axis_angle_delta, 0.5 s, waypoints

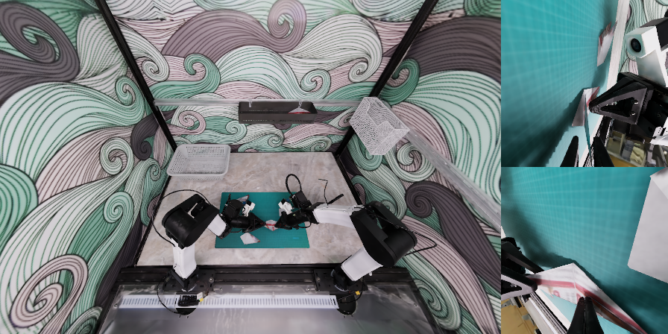R 220 -74 19, -3 66 -75, 1 -75 -66, 0. L 221 -1 31, 4 -91 -40, 3 -40 92, 14. Camera -58 59 800, 65 0 -76, 0 -100 0

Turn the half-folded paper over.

right position: 0.1 -0.5 0.9; rotation: -0.84 -0.22 -0.49 1.6
left position: -0.3 -0.2 1.0; rotation: -1.00 0.08 -0.04 5.1; gripper: 0.1
